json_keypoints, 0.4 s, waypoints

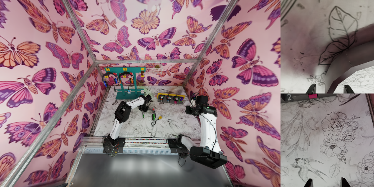R 219 -374 217, 41 -11 -91, -26 -97 0, 33. L 315 24 26, 1 -1 -100, -39 -92 0, 33. Camera -107 35 872, 63 3 -78, 2 -100 -2
{"right": {"points": [169.8, -361.7, 325.6, 225.8, -348.9, 217.0, 212.2, -400.0, 216.8]}, "left": {"points": [314.5, 24.7, 145.9, 304.9, -0.8, 26.1, 325.6, 48.3, 25.8]}}

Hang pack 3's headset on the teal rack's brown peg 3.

{"right": {"points": [169.7, -361.6, 325.6, 225.8, -348.6, 216.9, 212.0, -400.3, 216.8]}, "left": {"points": [311.5, 26.9, 138.8, 299.8, 1.9, 19.0, 320.9, 52.0, 18.8]}}
